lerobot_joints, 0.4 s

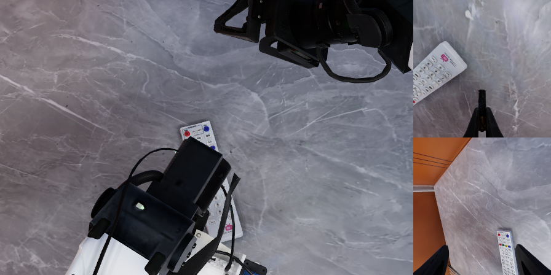R joints 7 105 85 -35 -32 41, 450 -157 182, 42 59 -69, -21 -68 -70, 75. L joints -50 111 85 -60 2 80, 240 9 76, 3 -8 -100, -76 64 -8, 9. Camera 150 -3 768, 30 -10 -95, -32 -95 0
{"right_j1.pos": 7.3, "right_j2.pos": 104.7, "right_j3.pos": 85.2, "right_j4.pos": -35.1, "right_j5.pos": -31.6, "right_j6.pos": 40.6, "right_grip.pos": 81, "left_j1.pos": -49.8, "left_j2.pos": 111.0, "left_j3.pos": 85.2, "left_j4.pos": -60.0, "left_j5.pos": 1.9, "left_j6.pos": 79.7, "left_grip.pos": 10}

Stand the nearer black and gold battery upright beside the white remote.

{"right_j1.pos": 7.3, "right_j2.pos": 104.7, "right_j3.pos": 85.2, "right_j4.pos": -35.1, "right_j5.pos": -31.6, "right_j6.pos": 40.6, "right_grip.pos": 82, "left_j1.pos": -54.1, "left_j2.pos": 113.7, "left_j3.pos": 87.8, "left_j4.pos": -66.2, "left_j5.pos": -20.7, "left_j6.pos": 81.7, "left_grip.pos": 0}
